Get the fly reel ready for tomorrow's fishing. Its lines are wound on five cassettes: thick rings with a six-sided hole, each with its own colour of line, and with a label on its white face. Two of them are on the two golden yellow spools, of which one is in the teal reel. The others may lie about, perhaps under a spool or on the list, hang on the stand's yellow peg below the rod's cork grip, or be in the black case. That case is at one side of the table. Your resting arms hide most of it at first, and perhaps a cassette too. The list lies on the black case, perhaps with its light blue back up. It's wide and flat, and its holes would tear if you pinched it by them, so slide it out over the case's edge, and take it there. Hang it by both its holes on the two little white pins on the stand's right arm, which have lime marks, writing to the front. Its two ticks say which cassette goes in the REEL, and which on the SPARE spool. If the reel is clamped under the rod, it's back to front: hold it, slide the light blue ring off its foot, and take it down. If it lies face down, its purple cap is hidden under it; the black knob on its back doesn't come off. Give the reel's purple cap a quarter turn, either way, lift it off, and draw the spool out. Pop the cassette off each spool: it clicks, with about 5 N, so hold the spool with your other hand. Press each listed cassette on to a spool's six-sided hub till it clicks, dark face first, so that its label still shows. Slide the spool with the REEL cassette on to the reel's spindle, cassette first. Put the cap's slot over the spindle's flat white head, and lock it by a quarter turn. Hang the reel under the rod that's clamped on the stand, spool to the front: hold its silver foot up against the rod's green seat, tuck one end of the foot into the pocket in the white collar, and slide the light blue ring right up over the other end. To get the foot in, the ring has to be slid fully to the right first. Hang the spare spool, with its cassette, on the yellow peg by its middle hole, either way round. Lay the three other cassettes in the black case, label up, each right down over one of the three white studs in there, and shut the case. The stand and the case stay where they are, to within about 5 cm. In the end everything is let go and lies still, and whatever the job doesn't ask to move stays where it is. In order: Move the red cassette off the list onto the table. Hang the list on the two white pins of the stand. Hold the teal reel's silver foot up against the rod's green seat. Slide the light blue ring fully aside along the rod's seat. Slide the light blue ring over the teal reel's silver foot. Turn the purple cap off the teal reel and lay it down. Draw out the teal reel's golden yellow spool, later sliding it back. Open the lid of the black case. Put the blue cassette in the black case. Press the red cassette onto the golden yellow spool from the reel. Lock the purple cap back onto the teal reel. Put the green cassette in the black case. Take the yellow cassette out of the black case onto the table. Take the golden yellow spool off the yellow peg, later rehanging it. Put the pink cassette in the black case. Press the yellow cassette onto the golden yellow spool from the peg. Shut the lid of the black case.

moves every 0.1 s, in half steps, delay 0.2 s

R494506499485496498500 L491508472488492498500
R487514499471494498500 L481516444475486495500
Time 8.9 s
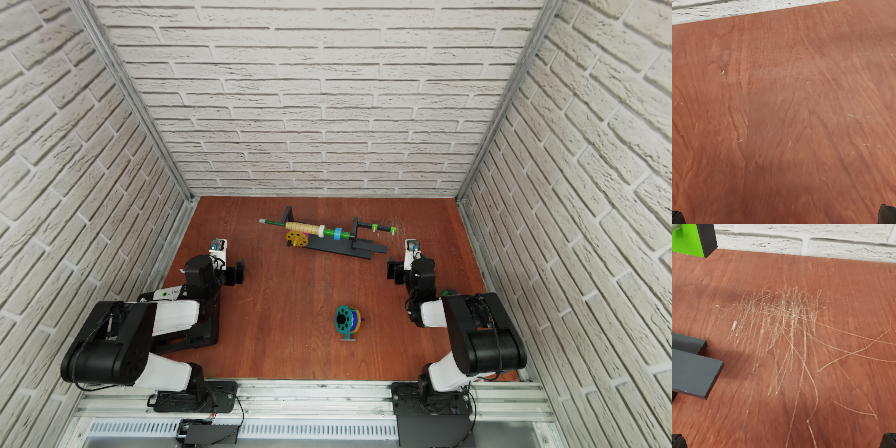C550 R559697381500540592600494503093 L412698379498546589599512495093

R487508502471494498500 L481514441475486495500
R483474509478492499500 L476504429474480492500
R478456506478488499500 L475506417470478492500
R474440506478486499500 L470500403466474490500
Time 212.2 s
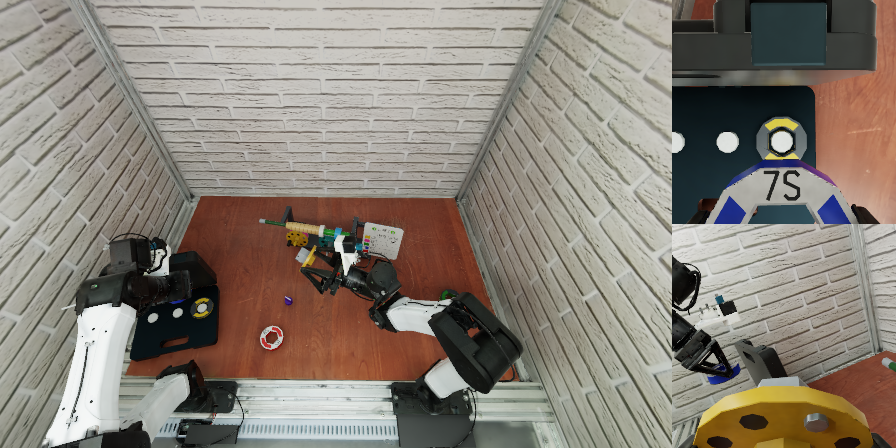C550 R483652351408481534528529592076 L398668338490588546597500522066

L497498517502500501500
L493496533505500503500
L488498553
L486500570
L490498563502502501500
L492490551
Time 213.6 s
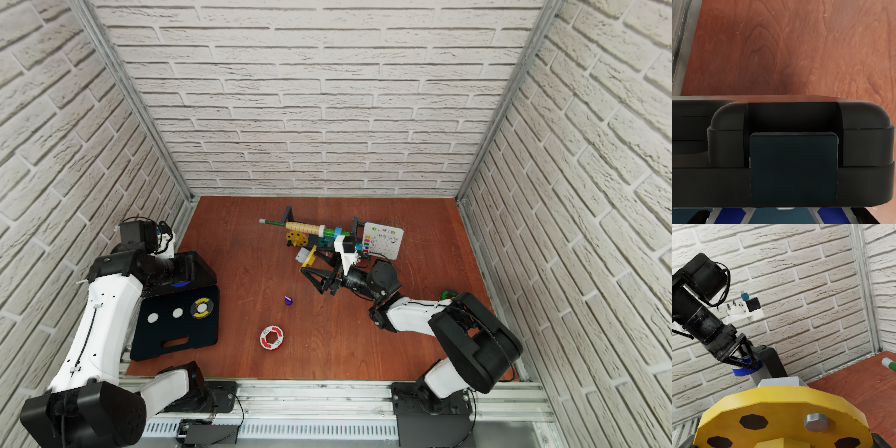C550 R483652351408481534528529592076 L395671351489589545598501522066

L499490506503498499500
L499490497
L493496475501486498500
L489502455501476498500
L479516431501462498500
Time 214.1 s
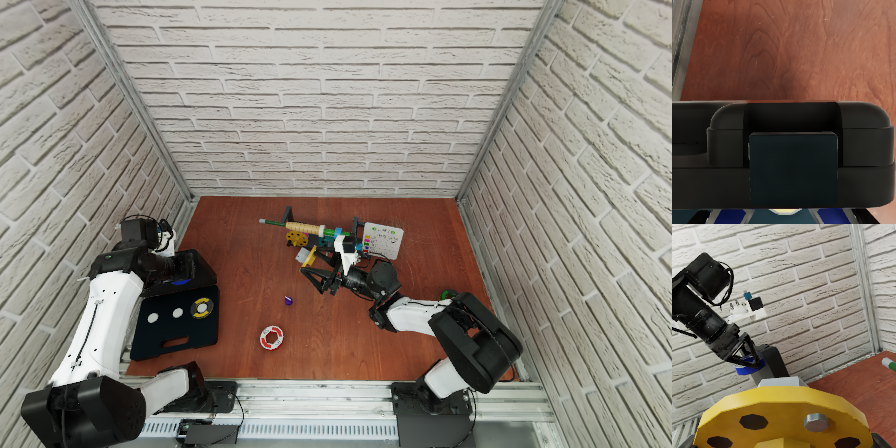C550 R483652351408481534528529592076 L394670352489588546597501522066

L470534414499450497500
L458542424497444496500
L450542438497442496500
L444540457497442496500
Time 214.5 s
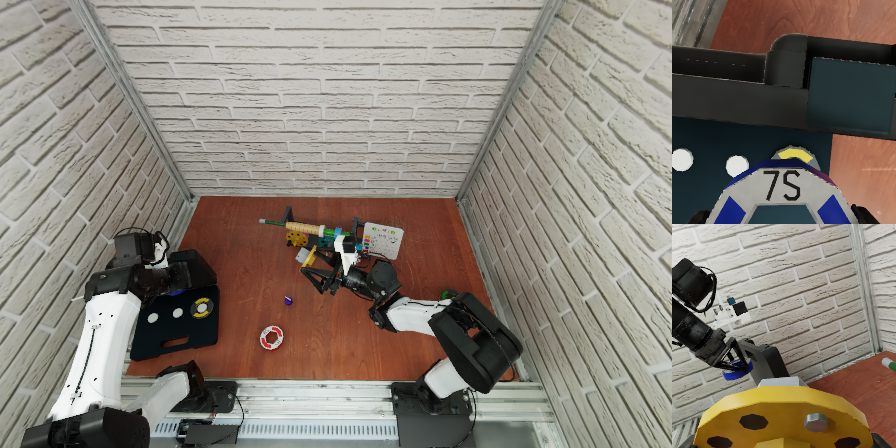C550 R483652351408481534528529592076 L391673342480587546592500540066

L441540471499442497500
L437536481503444499500
L434536486504442500500
L433538488504442500500
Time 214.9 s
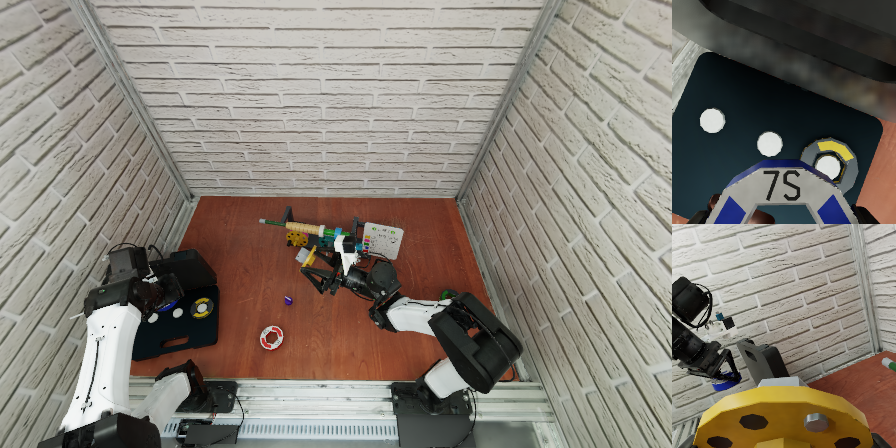C550 R483652351408481534528529592076 L383678335470587538578500563066

L433538488503442499500
L433540488502444501500
L432542487502446501500
L437548490502452501500
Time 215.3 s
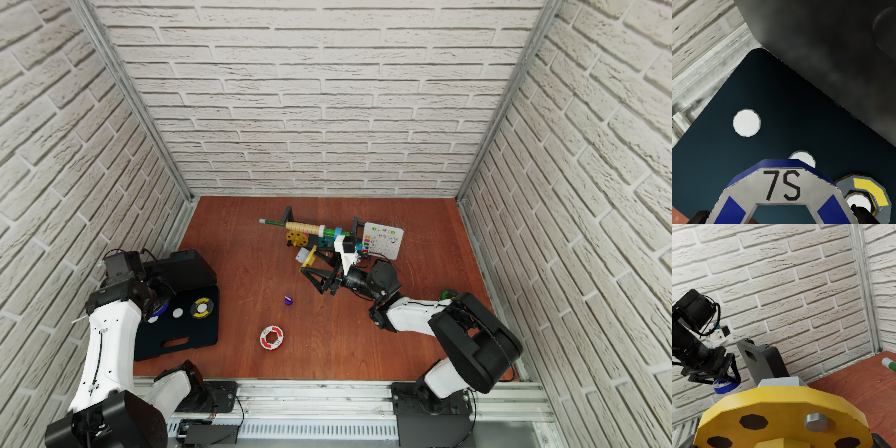C550 R483652351408481534528529592076 L374684334461587529558499581066

L445546492500460500500
L455542495500468500500
L467528497502476501500
L475526495499482502500
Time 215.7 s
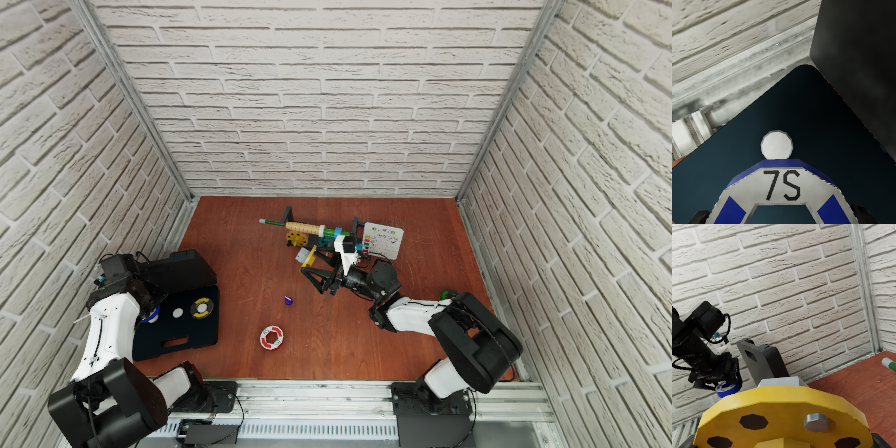C550 R483652351408481534528529592076 L366691333457588520541499591066

L480526495499486502500
L482530492496486500500
L484530491497488498500
L484526491497488498500
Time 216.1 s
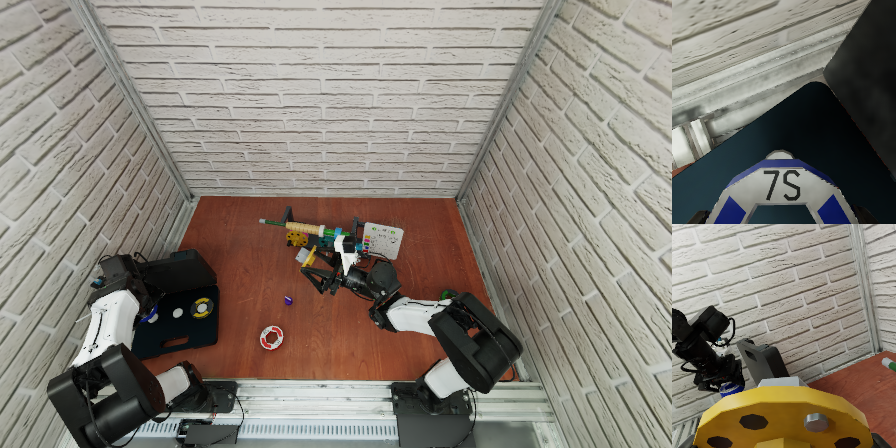C550 R483652351408481534528529592076 L363694333455587519537498593066

L487526490496490500500
L487528490494490499500
L490526490494490499500
L492520489497490498500
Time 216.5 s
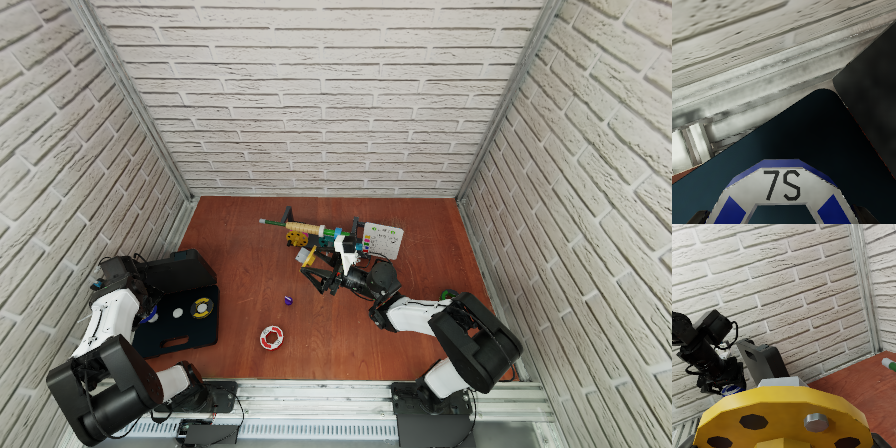C550 R483652351408481534528529592076 L362696334455588518534498594066

L493514487497492498500
L496512486497492498500
L498512487497494498500
L499512490497494498500
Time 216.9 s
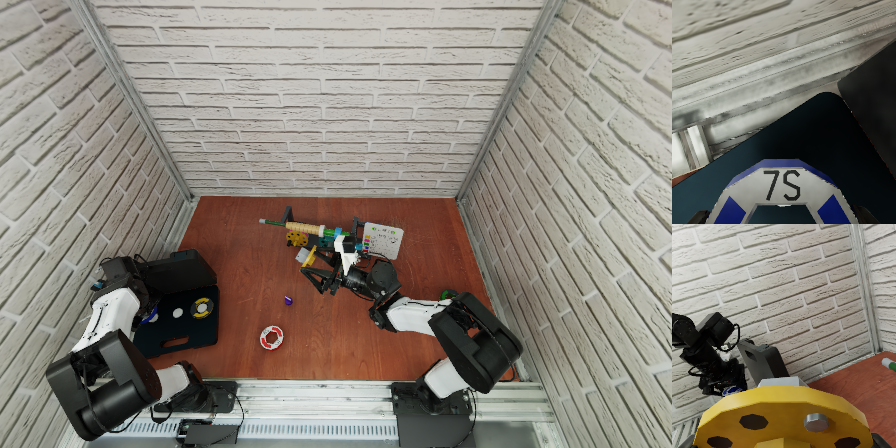C550 R483652351408481534528529592076 L361697334455588517533498594066

L499512490496496500500
L498508492
L498504495
hold
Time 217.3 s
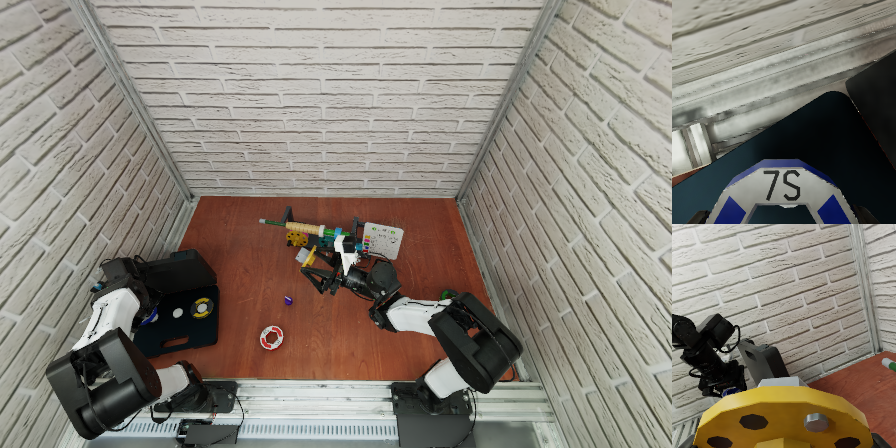C550 R483652351408481534528529592076 L361699333455588515531500595066

hold
hold
hold
L498508508500506500500
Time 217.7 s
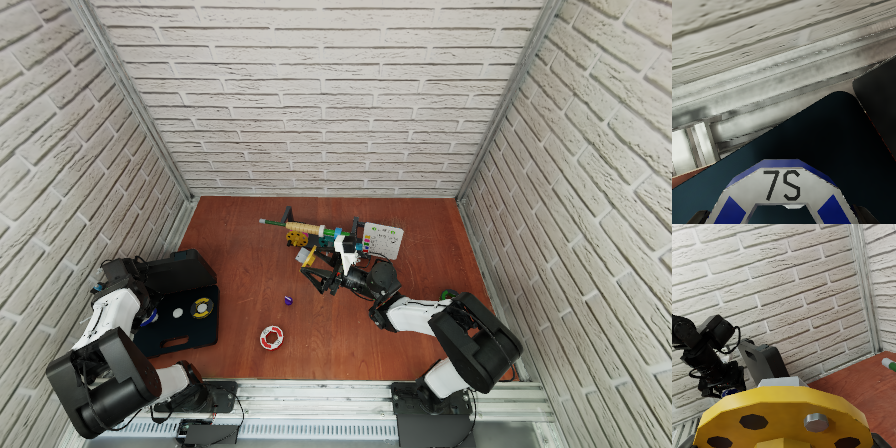C550 R483652351408481534528529592076 L360699332455588515531500595066

L495514518502512501500
L493524521503516502500
L494526522503518502500
L496522523503518502500
L498512524506516501500
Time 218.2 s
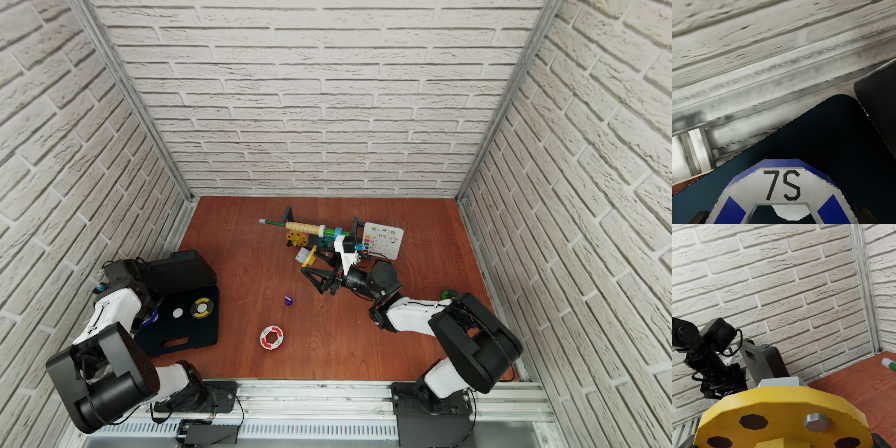C550 R483652351408481534528529592076 L360702333454588515533501594066

L498508520504512500500
L502510513503508499500
L506514506501506498500
L508518502500506496500
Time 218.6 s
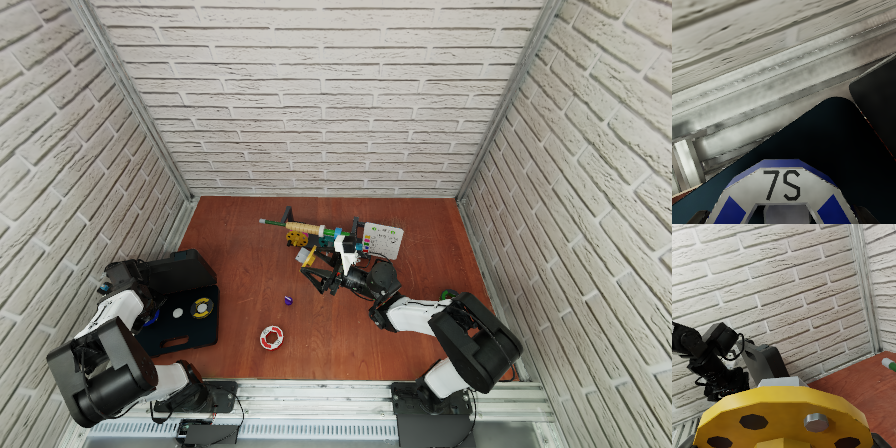C550 R483652351408481534528529592076 L359704335454587517537501593066

L508514502500506496500
L506508506500506496500
L505504507501506498500
L505502507501506498500
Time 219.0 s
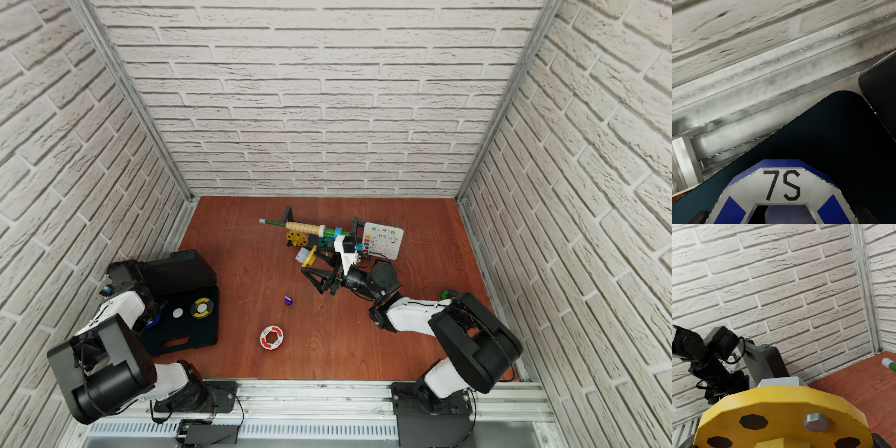C550 R483652351408481534528529592076 L359707334455588516536501593066

L505500507501506498500
L505502507501506498500
L505502507501506498500
L505502507
L506500506
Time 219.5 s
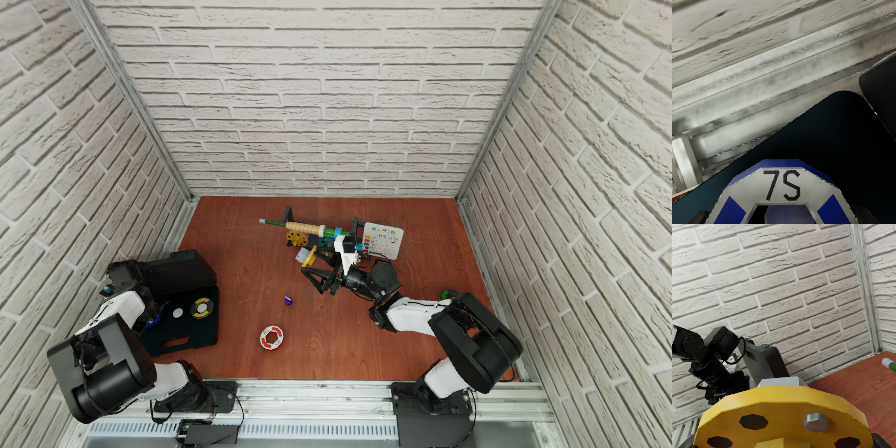C550 R483652351408481534528529592076 L359707334455588517537501593066

L504500505
hold
hold
hold
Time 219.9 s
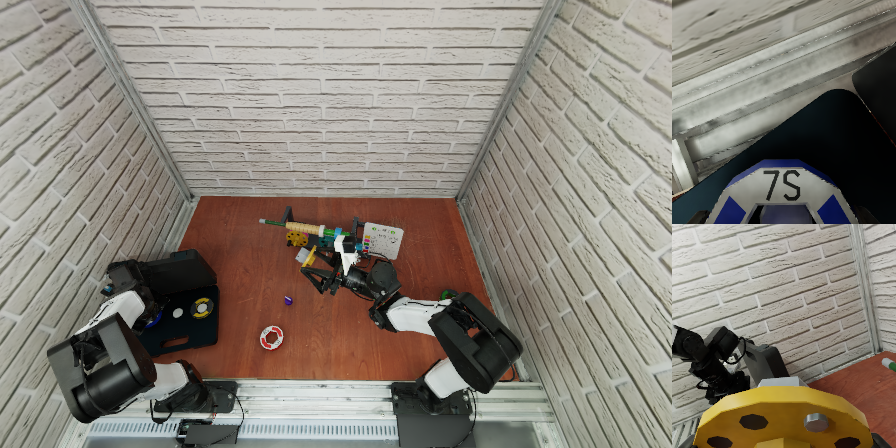C550 R483652351408481534528529592076 L360707335456588518538501592066

hold
L503500499
L504502500
hold
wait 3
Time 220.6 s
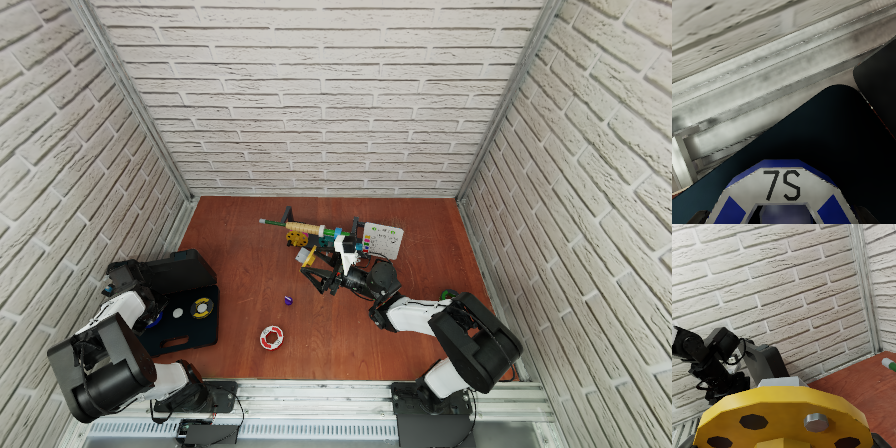C550 R483652351408481534528529592076 L360707334456588517539501592066

L499500502
L498500503502500501500
L496504503
L497508501
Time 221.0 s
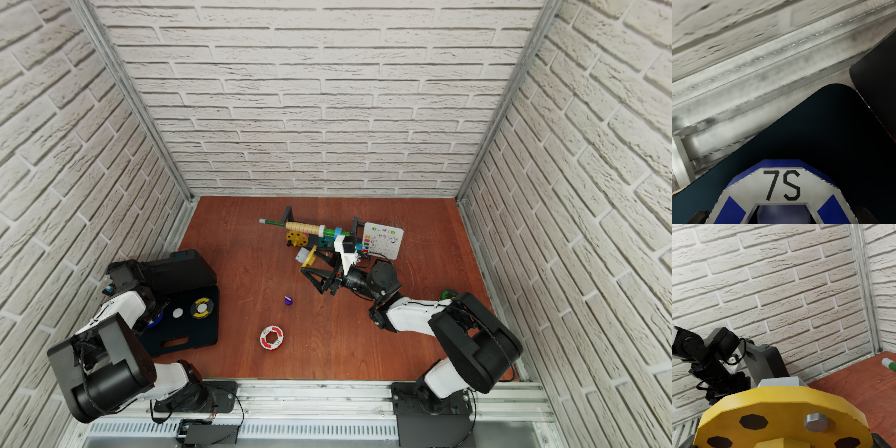C550 R483652351408481534528529592076 L360707335456588518539501592066

L500512500
L501516498
L501512498
L498506499
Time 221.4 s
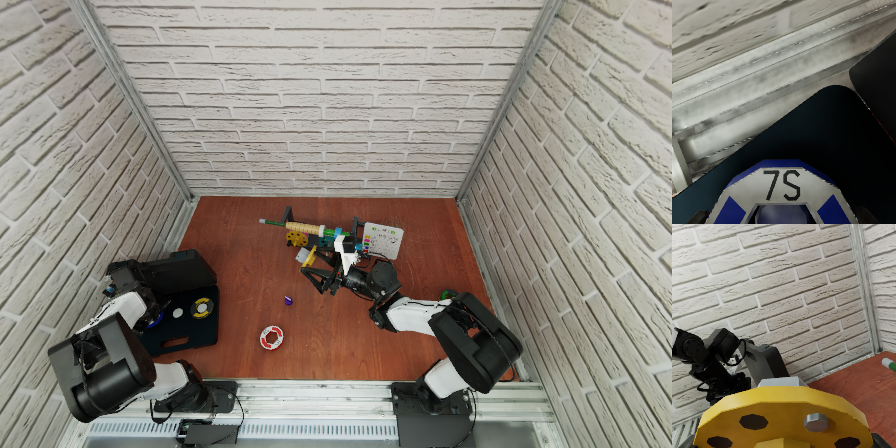C550 R483652351408481534528529592076 L360709335456588518539500592066

hold
hold
L496504503
L496506503
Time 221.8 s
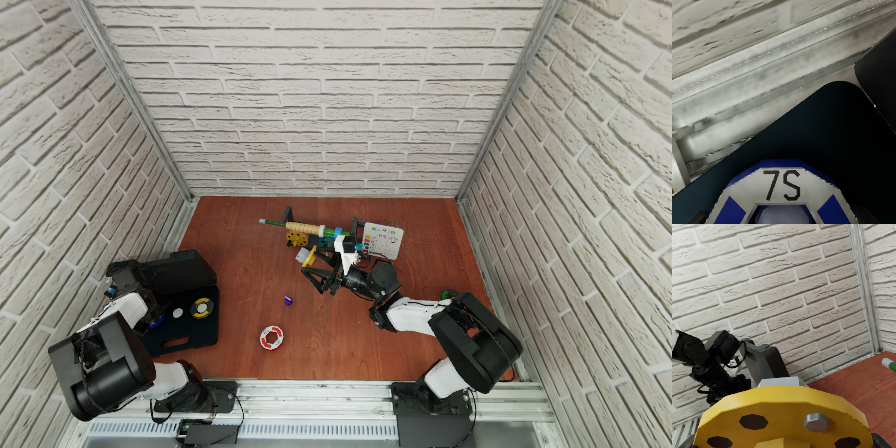C550 R483652351408481534528529592076 L360709335456588518539500592066

L496510503
L496512503
L500516500
L501518498
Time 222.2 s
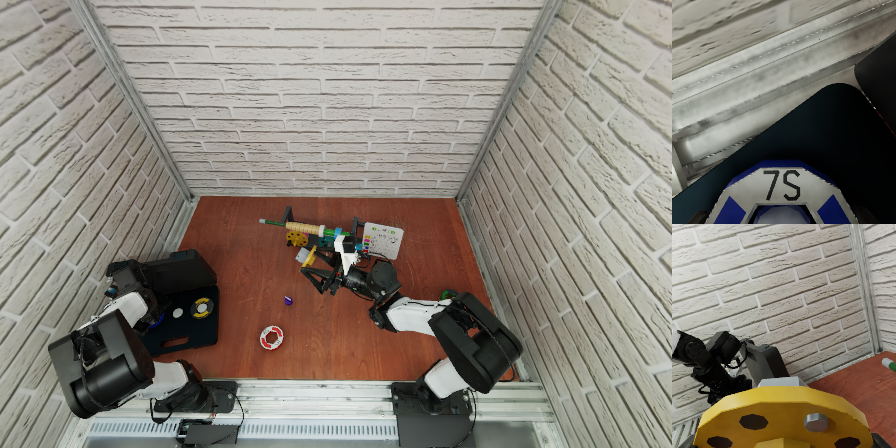C550 R483652351408481534528529592076 L360710335456588518539501592066

L501512498
L497506501
hold
hold
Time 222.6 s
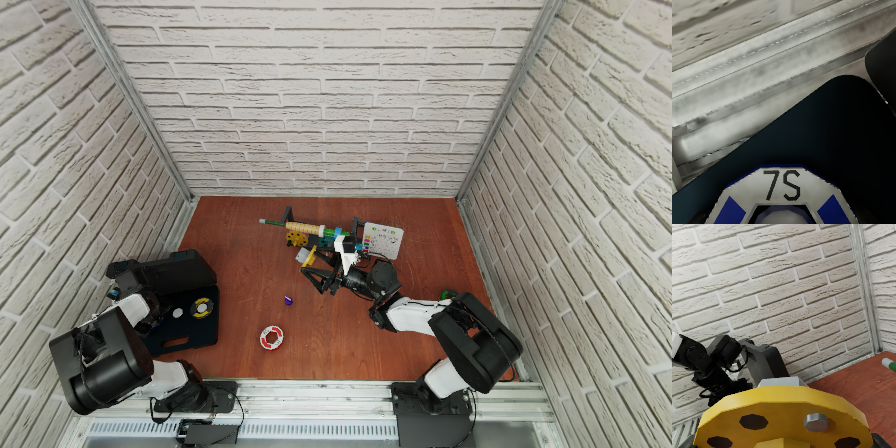C550 R483652351408481534528529592076 L360712334456588518539500592066

hold
hold
L501502498498500499514
L501500498498500499511
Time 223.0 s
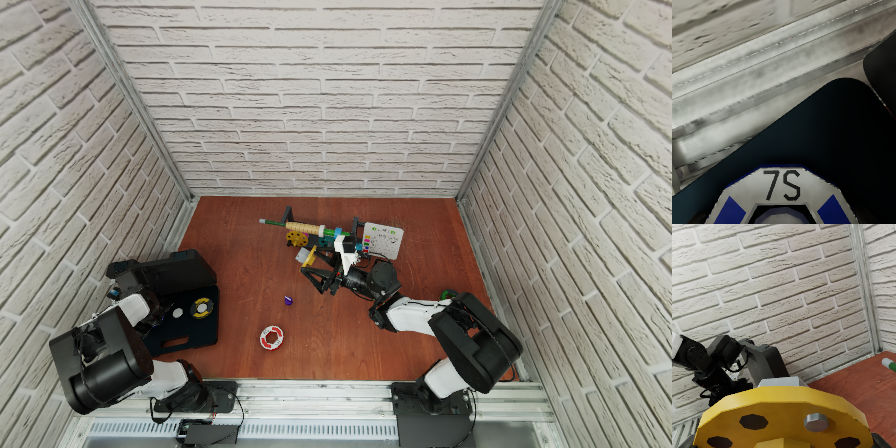C550 R483652351408481534528529592076 L360713335456588518539500592066

L500500500500500500507
hold
hold
hold
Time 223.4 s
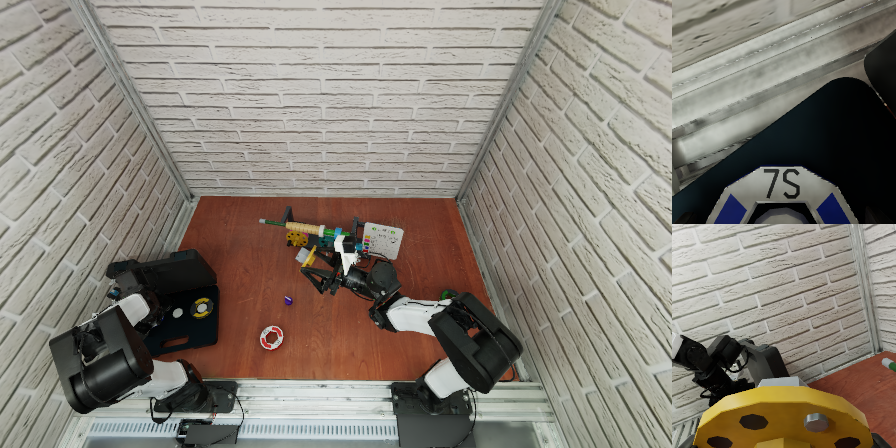C550 R483652351408481534528529592076 L360713335456588518539500592077

L502502497
L502502497498500499500
L504490493497500498500
L507480492496500495500
L508456491496502495500
L507430495
L528408495500512500500
L554406487499522497500
L585412472496534495500
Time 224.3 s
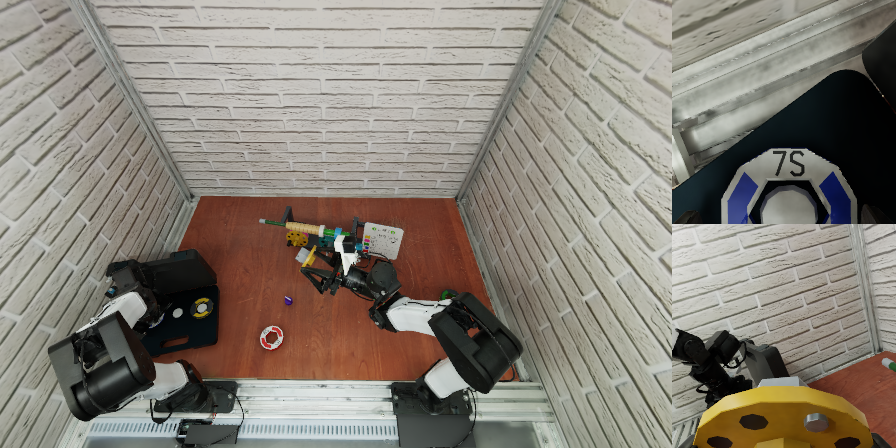C550 R483652351408481534528529592076 L361705334457588518539501592077

L605418465492542493500
L614420461491546492500
L612420460490546494500
L611424457491546495500
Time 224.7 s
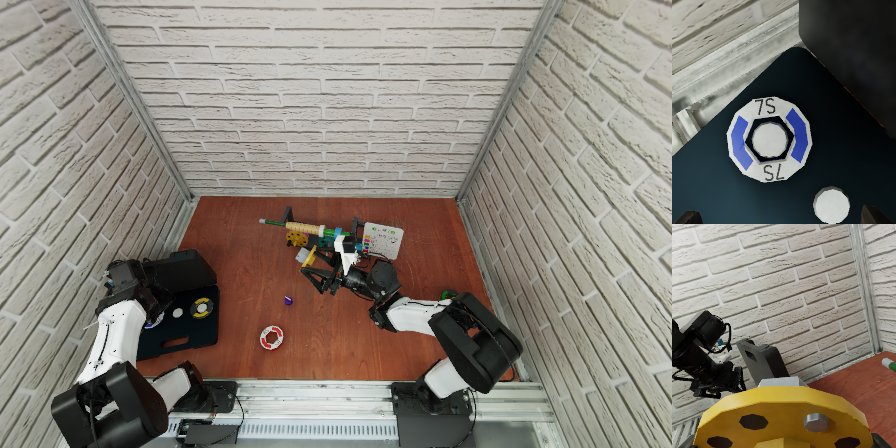C550 R483652351408481534528529592076 L374691332460587527556500583077

L611430454491544495500
L604446453493540496500
L595460455493534496500
L567474458494520499500
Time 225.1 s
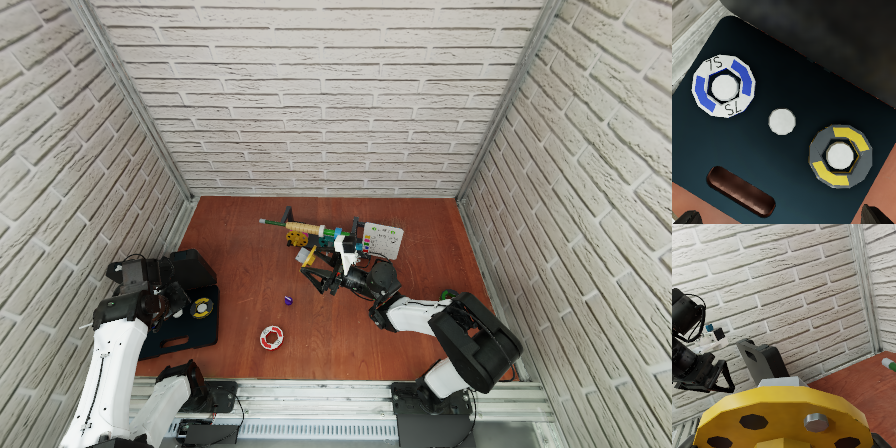C550 R483652351408481534528529592076 L392679329470588538577499564077

L563482462496518500500
L564486467502518501500
L557488472502516501500
L553496475504512500500
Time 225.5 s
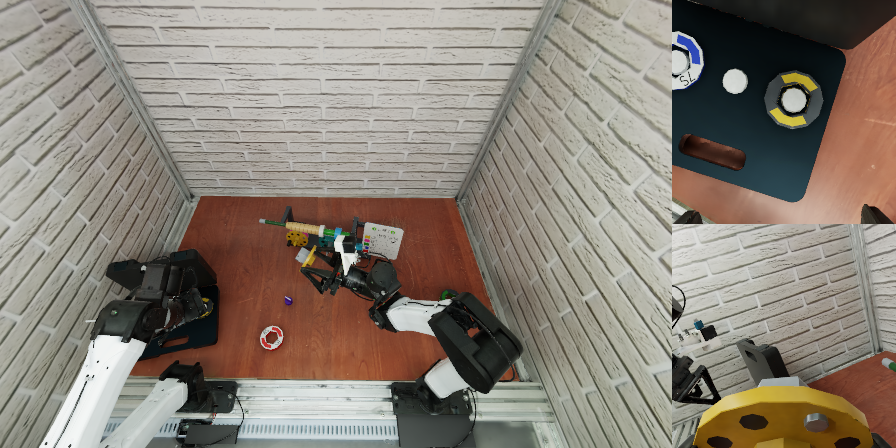C550 R483652351408481534528529592076 L406677325479589541589499546077

L552504477505512498500
L555508480507514499500
L555524480504514500500
L550536480502514501500
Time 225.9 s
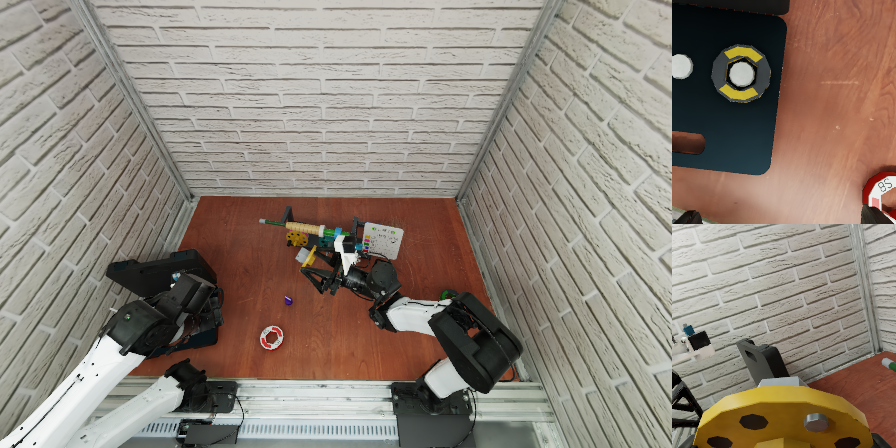C550 R483652351408481534528529592076 L419677322489588546595496529077

L555544483502516501500
L536528493505506498500
L540530495506508497500
L545536493506512497500
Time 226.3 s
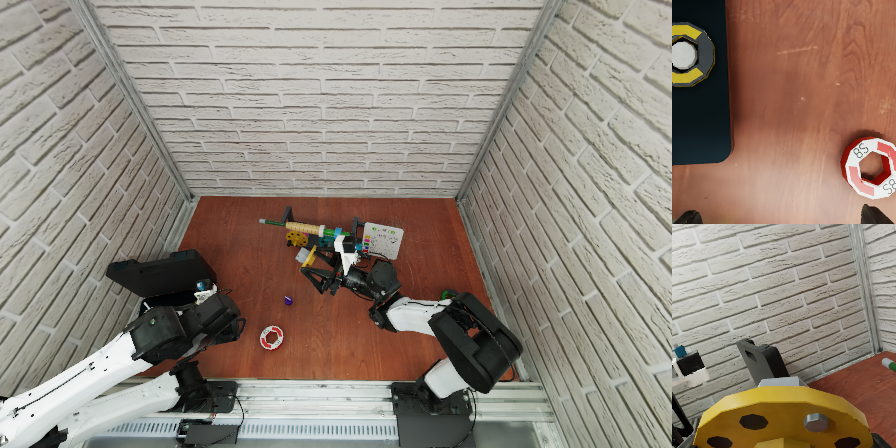C550 R483652351408481534528529592076 L429684318495589546599498515077

L555548488504522500500
L562554487504524500500
L563552490505522498500
L559546492506520497500
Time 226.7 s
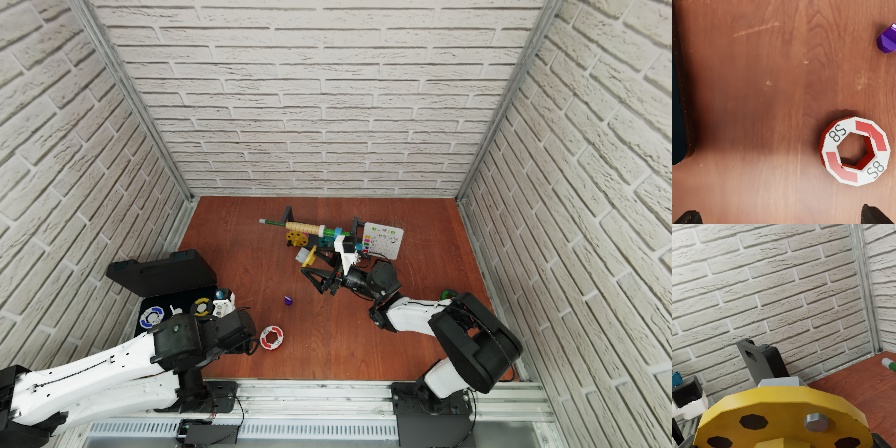C550 R483652351408481534528529592076 L438691316500589546600498503077

L545528498506514497500
L537522500506510497500
L532518500506510497500
L524522498505510498500
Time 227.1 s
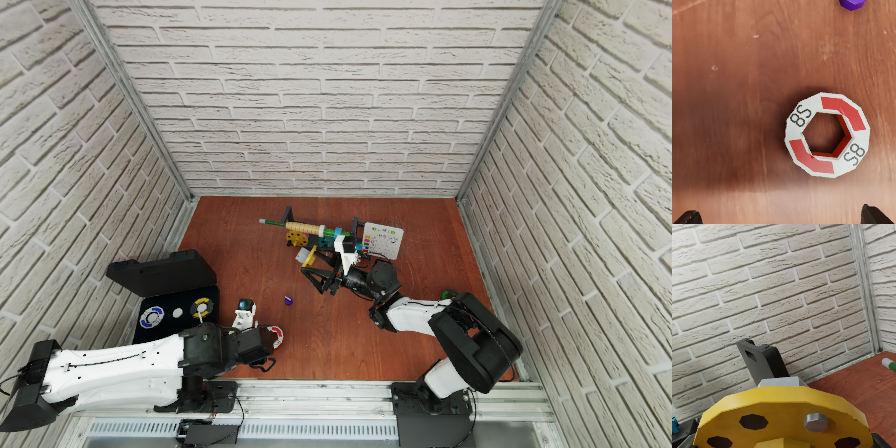C550 R483652351408481534528529592076 L446698314505589545600499492077

L518522496504510500500
L514516499504508500500
L513512501503508502500
L512512500503508502500
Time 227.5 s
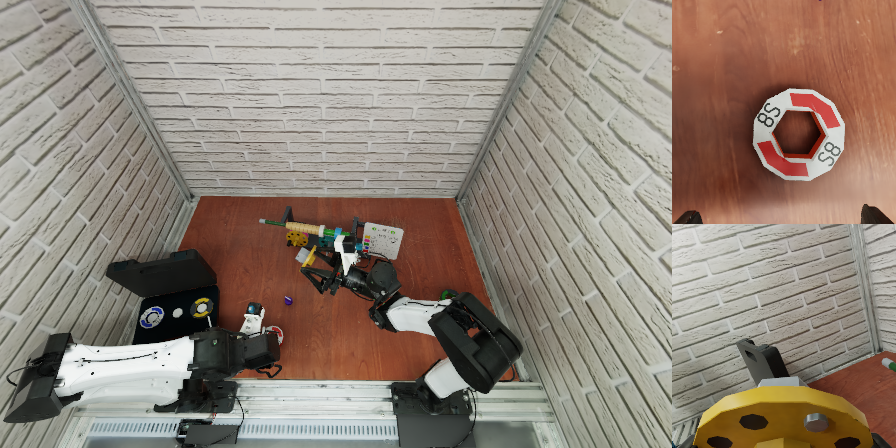C550 R483652351408481534528529592076 L450702313508589545599497487077

L508512498504508505500
L506514497504508505500
L504512497504508505500
L499506502503504504500
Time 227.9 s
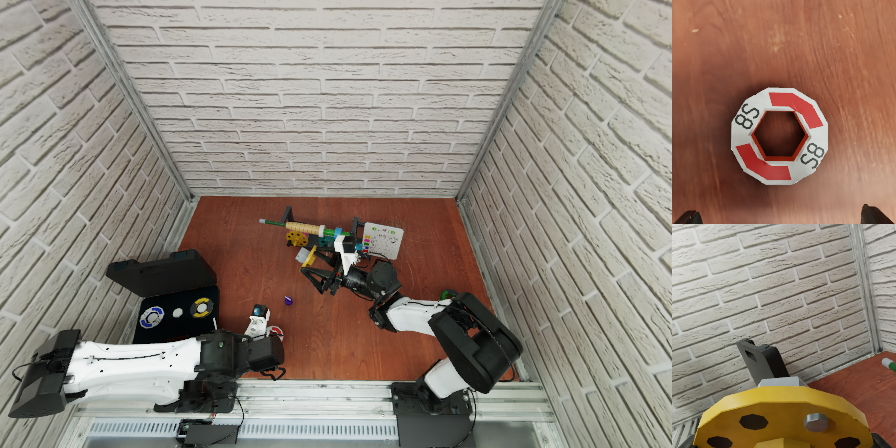C550 R483652351408481534528529592076 L453704312510589545599497484077

L496502503503504504500
L494500503504502505500
L492500502504502505500
L490500501502502505500
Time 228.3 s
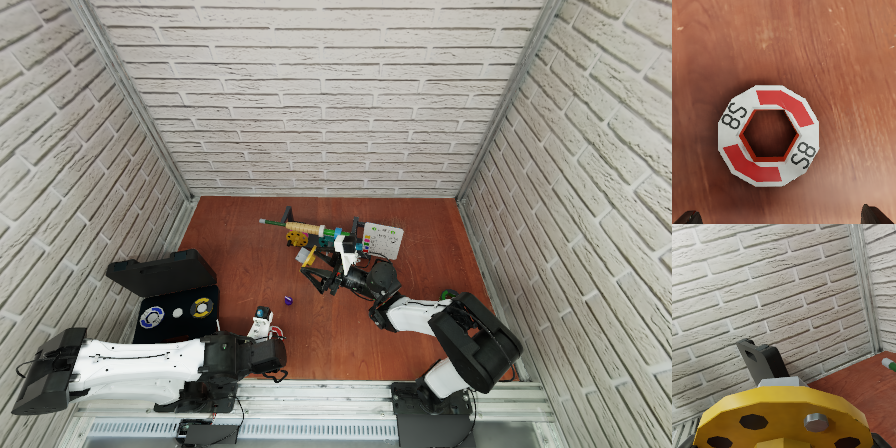C550 R483652351408481534528529592076 L454705312511588545598497482077

L490500501502502505500
L490500501
L490500501
L492500502
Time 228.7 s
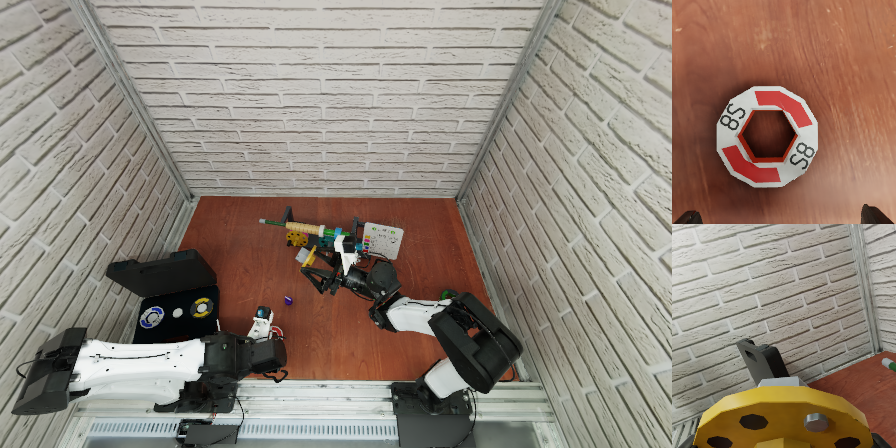C550 R483652351408481534528529592076 L454705312511588545598497482077

L493500501
L496500500
hold
hold
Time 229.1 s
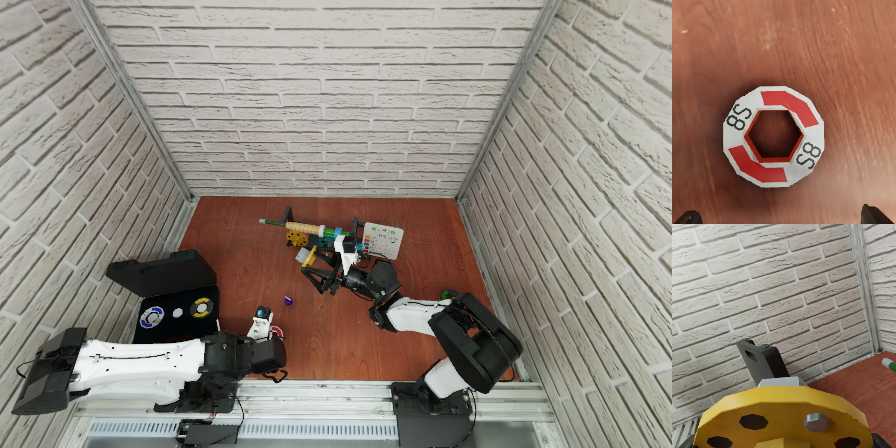C550 R483652351408481534528529592076 L453705312509588546598499481077

hold
hold
hold
hold
hold
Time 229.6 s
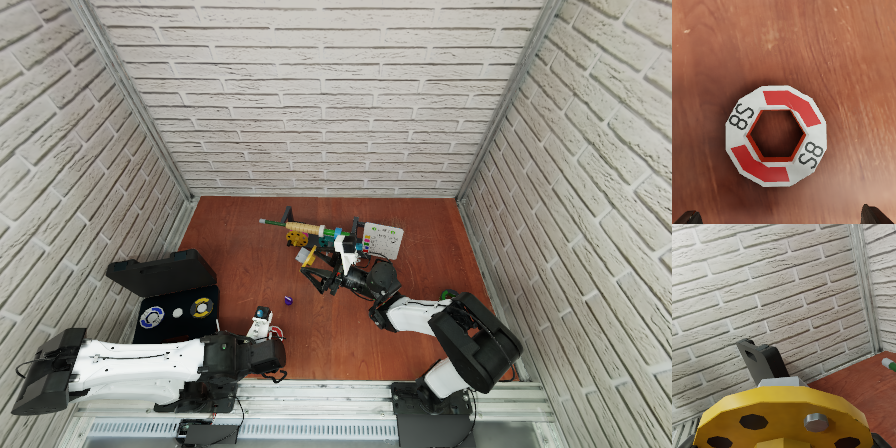C550 R483652351408481534528529592076 L453705312510588546598499481077

L511506513503502495513
L520510525505504491513
L521522540507504492508
L524524548507502492500
L522522538504504493500
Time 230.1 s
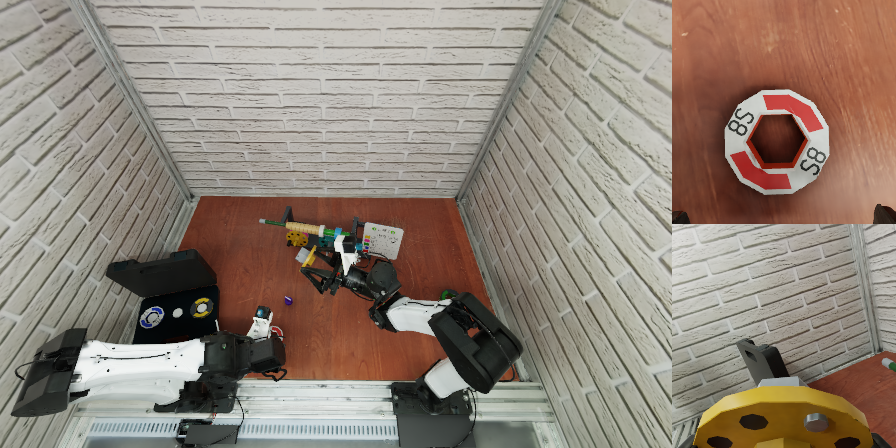C550 R483652351408481534528529592076 L453707315511588547598498481089

L521520528504504493500
L520520521502504492500
L517518514498502495500
L515518513
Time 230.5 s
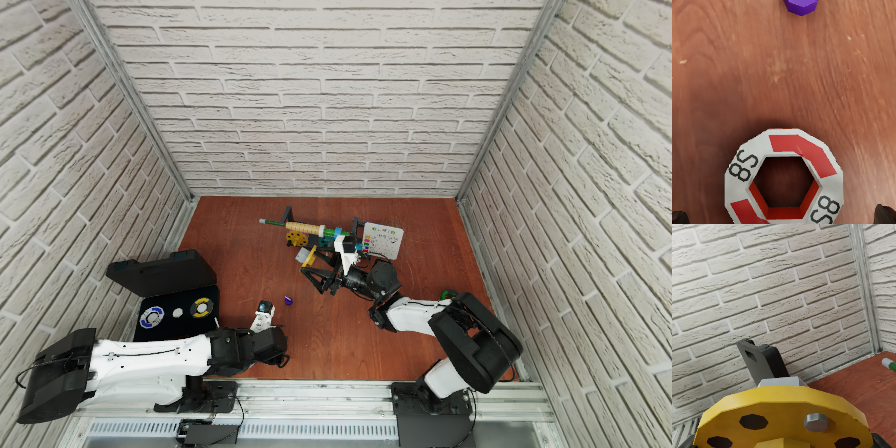C550 R483652351408481534528529592076 L453710320510586550598499481089

L519516511497502494500
L517516510497502494500
L512518507
L510518506497502496500
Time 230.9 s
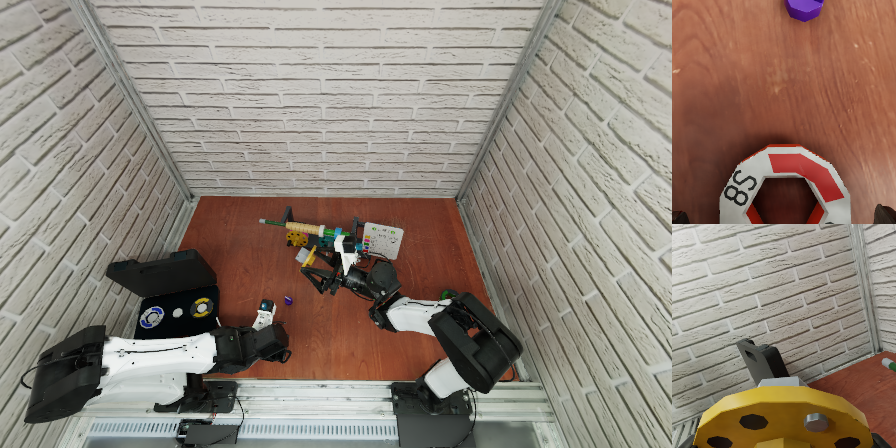C550 R483652351408481534528529592076 L453713322510586550598499482089

L509518505497500498500
L509518505
L509512505
L510508503
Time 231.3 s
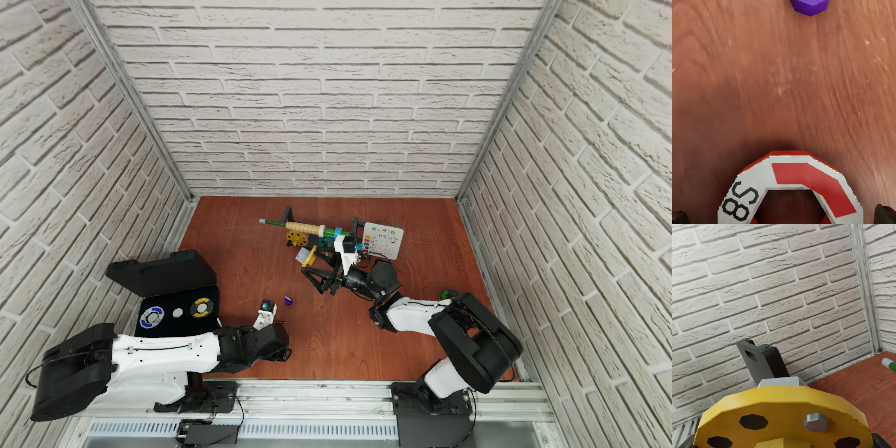C550 R483652351408481534528529592076 L453715322509587549598501482089

L512506500
L512504500
L510506499
L510506499
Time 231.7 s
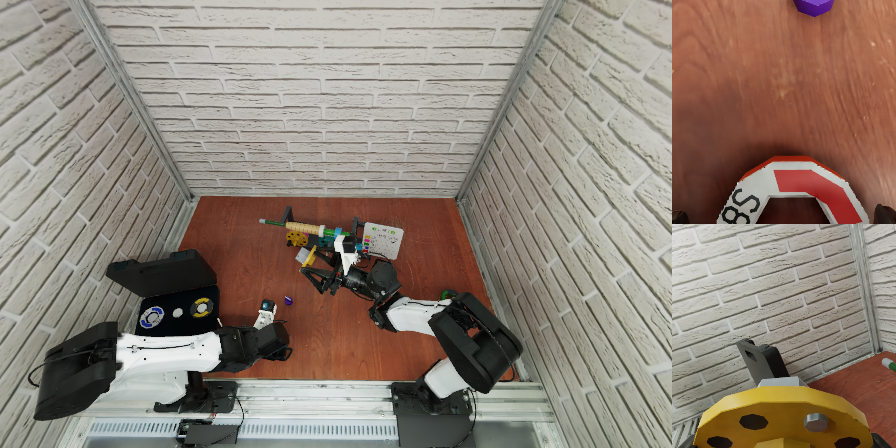C550 R483652351408481534528529592076 L453716323509586550598500482089

L507504499
L505502498
hold
hold
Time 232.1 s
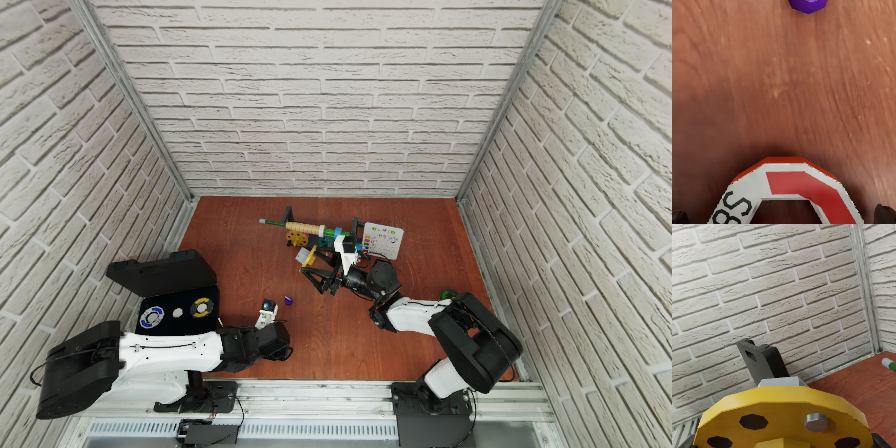C550 R483652351408481534528529592076 L454716323510587549598499482089

hold
L500500500499500502494
L500500500499500502494
L500500500499500502488
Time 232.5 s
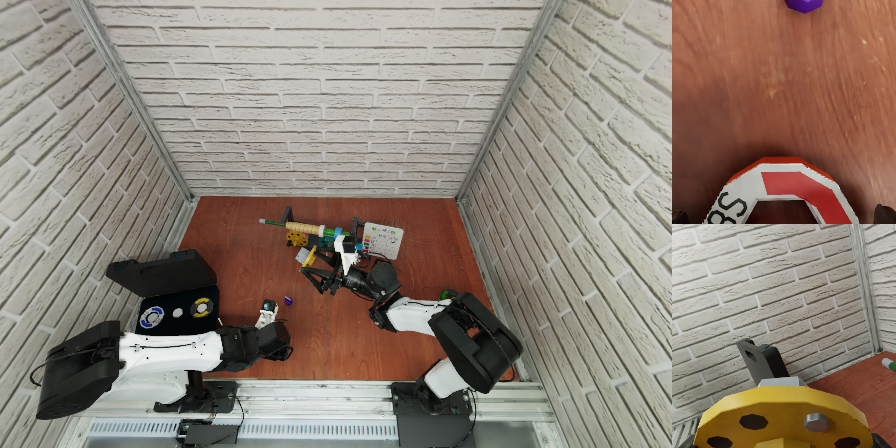C550 R483652351408481534528529592076 L454716322511587548598498482088

L501498503500500500488
L501498503500500500488
L502498501500500500488
L502498501500500500488
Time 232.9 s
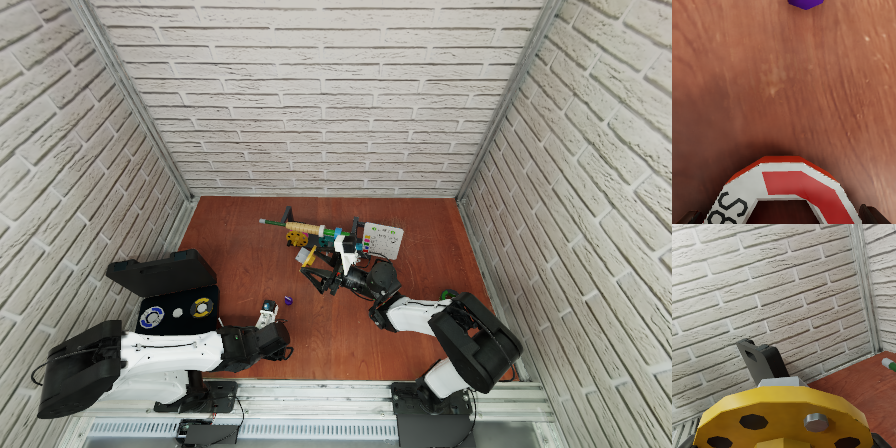C550 R483652351408481534528529592076 L454717322510587548598499482071

L502498501500500500488
L502498501500500500494
L502498501500500500494
L502498501500500500494
